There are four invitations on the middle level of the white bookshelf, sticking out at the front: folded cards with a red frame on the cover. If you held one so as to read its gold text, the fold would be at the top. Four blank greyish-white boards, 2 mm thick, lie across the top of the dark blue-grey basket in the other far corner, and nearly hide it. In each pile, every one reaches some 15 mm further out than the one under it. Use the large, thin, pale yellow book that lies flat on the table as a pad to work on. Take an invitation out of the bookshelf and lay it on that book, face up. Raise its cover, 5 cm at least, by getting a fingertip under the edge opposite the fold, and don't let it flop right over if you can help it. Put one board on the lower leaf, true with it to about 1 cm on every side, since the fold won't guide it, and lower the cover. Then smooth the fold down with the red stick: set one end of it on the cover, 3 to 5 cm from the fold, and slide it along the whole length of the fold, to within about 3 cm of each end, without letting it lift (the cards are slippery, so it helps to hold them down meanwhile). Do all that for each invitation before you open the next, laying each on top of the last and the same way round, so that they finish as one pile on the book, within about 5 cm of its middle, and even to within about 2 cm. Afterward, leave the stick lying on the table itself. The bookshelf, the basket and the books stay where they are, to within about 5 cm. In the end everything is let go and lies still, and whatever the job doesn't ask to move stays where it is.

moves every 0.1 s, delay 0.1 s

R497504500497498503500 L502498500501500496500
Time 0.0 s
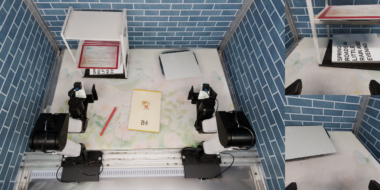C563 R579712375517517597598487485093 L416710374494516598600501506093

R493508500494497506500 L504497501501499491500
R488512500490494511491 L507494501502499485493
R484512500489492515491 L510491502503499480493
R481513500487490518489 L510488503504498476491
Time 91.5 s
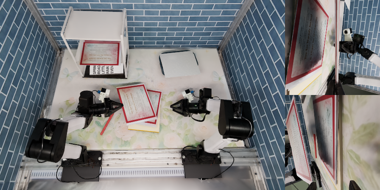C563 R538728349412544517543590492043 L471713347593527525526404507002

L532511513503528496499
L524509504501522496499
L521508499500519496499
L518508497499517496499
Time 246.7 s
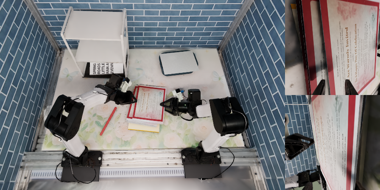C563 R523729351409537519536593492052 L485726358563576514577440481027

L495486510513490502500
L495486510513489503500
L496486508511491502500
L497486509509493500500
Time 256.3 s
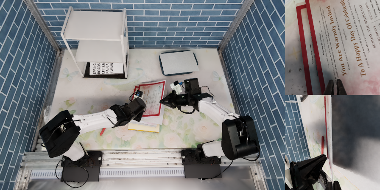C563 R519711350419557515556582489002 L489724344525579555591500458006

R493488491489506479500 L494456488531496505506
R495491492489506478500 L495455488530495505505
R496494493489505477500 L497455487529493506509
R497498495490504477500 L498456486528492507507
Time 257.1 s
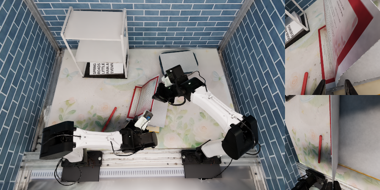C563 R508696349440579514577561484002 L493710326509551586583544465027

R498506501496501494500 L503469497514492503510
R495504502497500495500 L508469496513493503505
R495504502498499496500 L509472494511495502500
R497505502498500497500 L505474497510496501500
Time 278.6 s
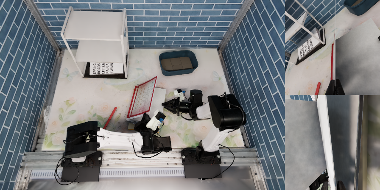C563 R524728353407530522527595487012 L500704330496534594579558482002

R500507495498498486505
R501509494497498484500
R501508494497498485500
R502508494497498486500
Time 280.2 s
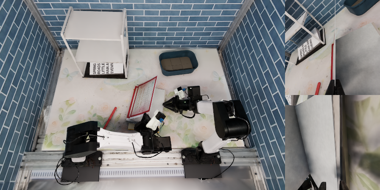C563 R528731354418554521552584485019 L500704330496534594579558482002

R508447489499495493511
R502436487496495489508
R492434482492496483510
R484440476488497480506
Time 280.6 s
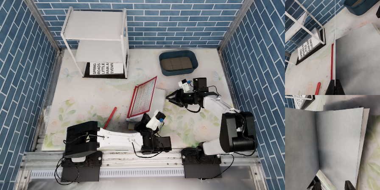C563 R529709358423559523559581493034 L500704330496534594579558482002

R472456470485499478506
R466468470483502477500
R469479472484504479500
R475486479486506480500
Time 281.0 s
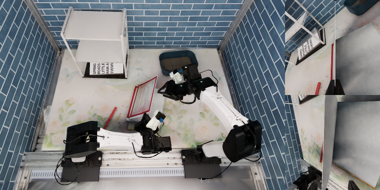C563 R516693353431571516571570494040 L500704330496534594579558482002

R493500486488508485500
R504507489490507489500
R511509491493505493500
R510506493495503495500
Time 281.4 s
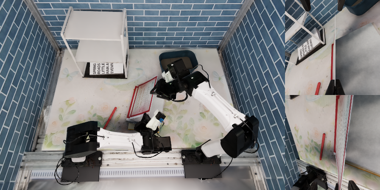C563 R509690350441579513578561487040 L500704330496534594579558482002

R507504495496502497500
R506503495496501497500
R504502495497501498500
R503500497
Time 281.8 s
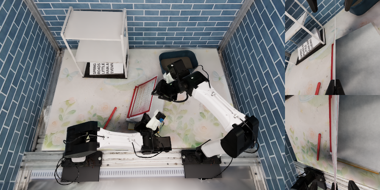C563 R511691349444582512580558484040 L500704330496534594579558482002

hold
hold
R500498501
R499498501
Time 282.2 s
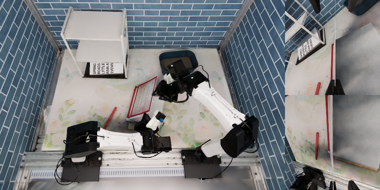C563 R512691348445583511581556483040 L500704330496534594579558482002

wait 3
R496505502
R492511502
R489516503501500501492
R488523503500500500492
R487527501499499499492
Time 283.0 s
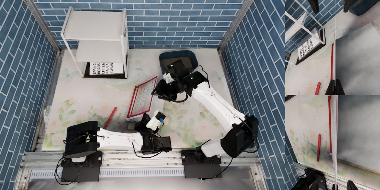C563 R510693350443581513580558483033 L500704330496534594579558482002

R487526501
R491519501499499499470
R494513500500500500471
R497510499500500500490
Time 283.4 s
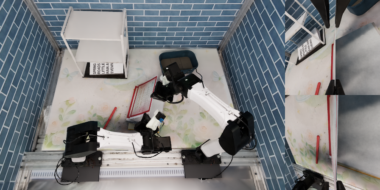C563 R508697350444582512580557483000 L499704330496534594579559482002

R496508499
R496508499
R496507499
R497507498 L501499500500500500522
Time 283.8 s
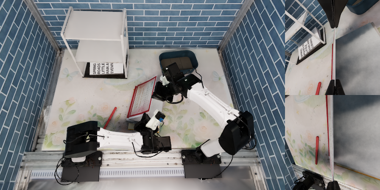C563 R507698350444582512580557482000 L499704331496534594579559482002

R498505498 L501498501500500500522
R499503497 L501497501501500499515
R501500498 L500499500
R501500498
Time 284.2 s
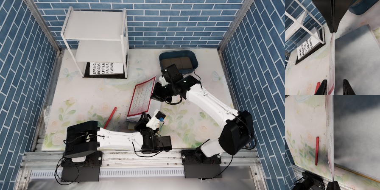C563 R506699350443581513580558483000 L500704331496535594580558482022

R501500498
R501500498 L499496490
R501500498 L499492480
R501500498 L488490476498501496508
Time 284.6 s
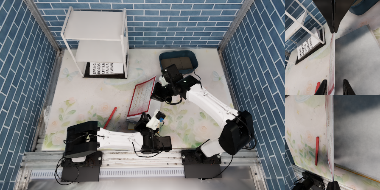C563 R506699350443582513580558483000 L500703329497535594580557482022

R501500498 L473491479495502492508
L456496493492503489507
L452497502488504484500
L464501505488504484500
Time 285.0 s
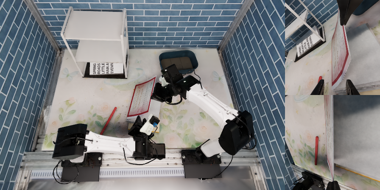C563 R507699350444582512580557483000 L489700324504537593584549477032

R499498501500499502500 L473512511487505486500
R498497502501499504500 L478522514487506488500
R497496502502498505500 L475528516486507488500
R497496502502498505500 L488519510489507489500
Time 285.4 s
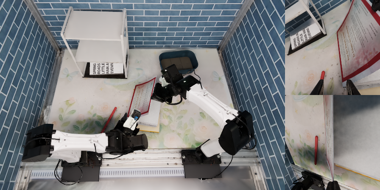C563 R507699350444582512580557483000 L478702328508544589589537473032

R496495502503497508500 L494519510490508489505
R495495503505496510500 L494523512490508489505
R496493503506496513500 L485531517489507490500
R496490504507496512500 L493522512491508490500
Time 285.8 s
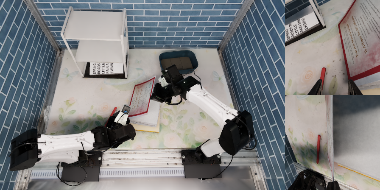C563 R506700350440579511578561484000 L469709334512551585591527470036

R498488505509496514500 L498520511492510489500
R499488505510496516500 L498521513492510488500
R501490505511496518500 L491527517491509488500
R500488505511496515500 L499519511494510489500
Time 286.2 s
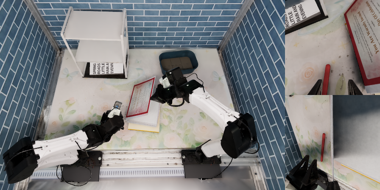C563 R507701349431571511570570486000 L459719340515559580593518469036

R499488506512496516500 L503518511495511489500
R501489507513496518500 L502518514495511488500
R504492507514496520500 L494523519494510488500
R502489507513496516500 L502515512496510489500
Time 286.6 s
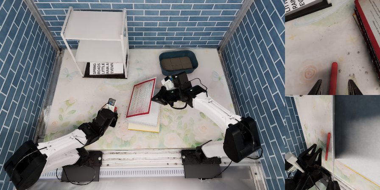C563 R509703349422562513561579488000 L452728345518564574594510469036

R502492507514496519500 L511515506499512489500
R504497507515497522500 L517517505501512489500
R506498506513498518500 L512515504501509491500
R504498505511499514500 L512503503503507492500
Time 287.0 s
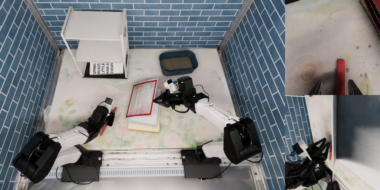C563 R511707348415551514550586491000 L451736346523568569593505464036

R501495505510499511500 L516487506507507491500
R503502503507499509500 L514487505506505493500
R504501504505500507500 L510491501504505494500
R503502503504500505500 L509494500502504495500
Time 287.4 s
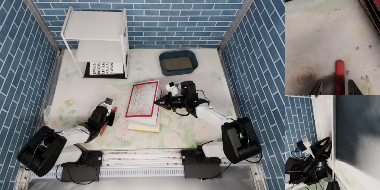C563 R512710348411543516543590493000 L452736348527565571593503463036

R502502502503500504500 L507495499502504496500
R503504501503500503500 L505496500501502497500
R503506501502500502500 L502498500
R504506501502501502500
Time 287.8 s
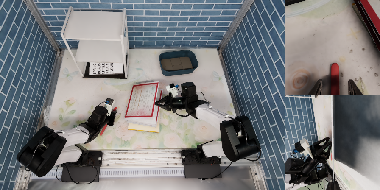C563 R513712348411542516542591492000 L454735347531563571591501459036

R504506500501501502500
R504507499
R504505500
R503503501
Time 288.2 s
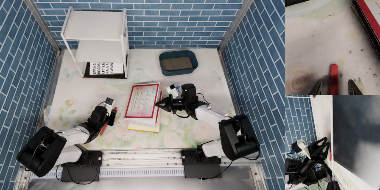C563 R513714347411543516542590491000 L454735348532563571591500459036

R502500501
R502499501
R502499501
R502499501
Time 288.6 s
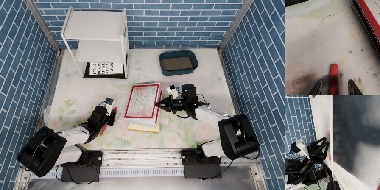C563 R513714347411542516541591491000 L454735348532563571591500459036

R502499501
hold
hold
hold
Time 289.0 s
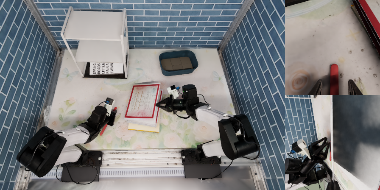C563 R514714347410541516540591492000 L454735348532563571591500459036

hold
hold
hold
R500500501500500500514
R500500501500500500509
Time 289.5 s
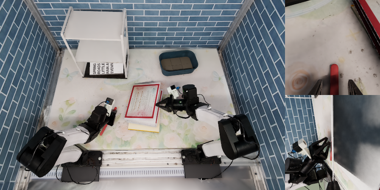C563 R514714347410541517540591492003 L454735348532563571591500459036

R500501500500500500506
hold
hold
hold
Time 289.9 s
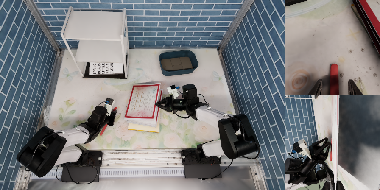C563 R514714348410540517540591492009 L454735347532563571591500459036

hold
R500511505498500496507 L500506499
R501521510498501492507 L500512499
R503529514498501487513 L500517500
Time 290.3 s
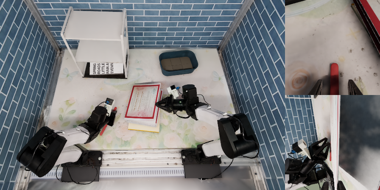C563 R514717348411543515542590489015 L454737347531564570591500459036

R504530517500502484509 L501516502
R510523513501501485509 L503505506504500498500
R516519507501501487500 L502502503503500498500
R523511501501500490500
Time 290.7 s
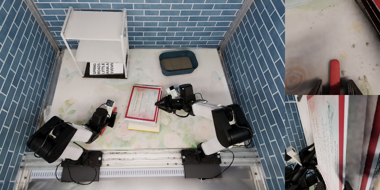C563 R516726350417553515552585487028 L454740347531563571591500459036

R528506499501501492500 L500502499
R524494503501505495500 L500502500500500500464
R516483506502509497500 L500502500500500500464
R505477513502515498493 L500502499500500500486
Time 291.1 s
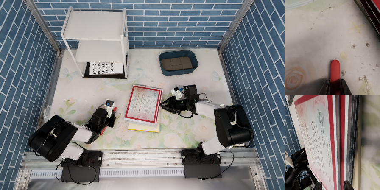C563 R523727351420557518555582485028 L454740347531563572592500460014

R500479519501521499493 L499502499499500501489
R490489527499526500491 L499502499499500501489
R481496533499528500494 L499502499499500501489
R475497540500530501492 L499496498498500501490
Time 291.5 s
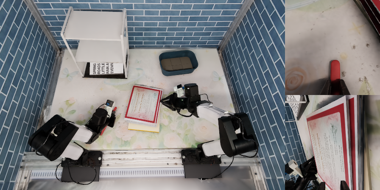C563 R520722356425557533552582476017 L454740348531562572592500460012

R476499545501532501495 L499489499496500502490
R477496549502534501494 L501475500494500503490
R476489554505535502500 L504462504492500504490
R478484553507533503500 L510462510488502506490
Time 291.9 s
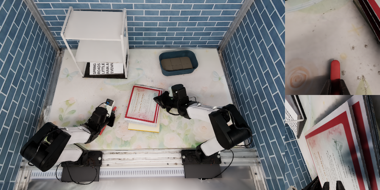C563 R510726365436560547546580461006 L454733349531563571592500460012

R482485548507531503500 L514472511482504509490
R488487540505527502500 L514486508479505510490
R493494532505522502494 L517494509478506511490
R496499525504517501494 L520496512479507511490
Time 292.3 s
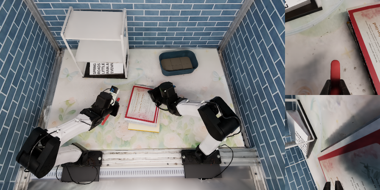C563 R504725374446558561537582455003 L460723356529573562591500458012

R497505519504514501500 L522495516481507510490
R497500515504510501500 L525492518483508510490
R497493513505508501500 L527490518484509510490
R497487512505506502500 L528490518484509510490
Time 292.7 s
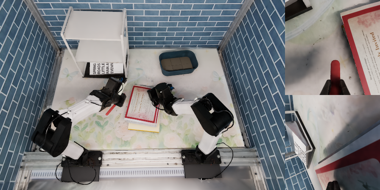C563 R504729377453558566533581451000 L469721366524586544588500453012

R497487511505505501500 L529492516485509509490
R496488509504504501500 L528495511486508509490
R497489508504504501500 L524497506487507508490
R497492506503503501500 L520498503489507508490
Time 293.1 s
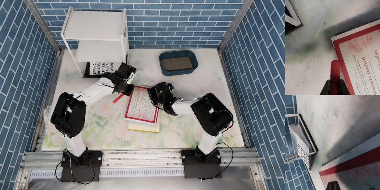C563 R504728378454557568531582453000 L477719374520592534586500449012

R499496504 L512498498492505506490
R500499502 L511500496494504504490
L510501494496503503490
L513501497498503501490
